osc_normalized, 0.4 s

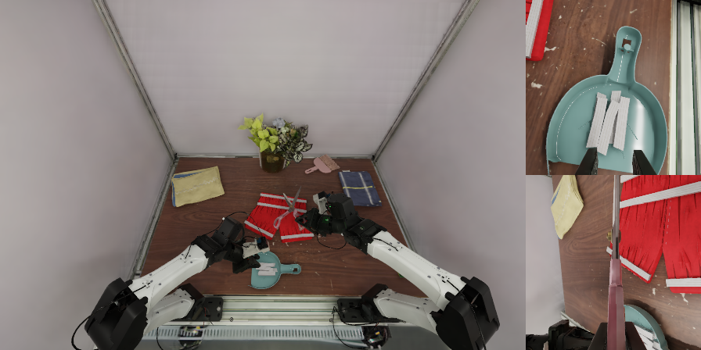R 263 -72 181, 40 67 -62, -8 -65 -76, 9. L 140 86 96, -3 -68 -73, -97 -15 17, 23. Camera -98 64 895, 63 0 -78, 0 -100 0

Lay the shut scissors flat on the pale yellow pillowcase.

[-0.009, -0.065, 0.090, 0.399, 0.139, 0.062, 1.00, 0.085, 0.069, 0.104, -0.212, 0.324, 0.215, 0.41]
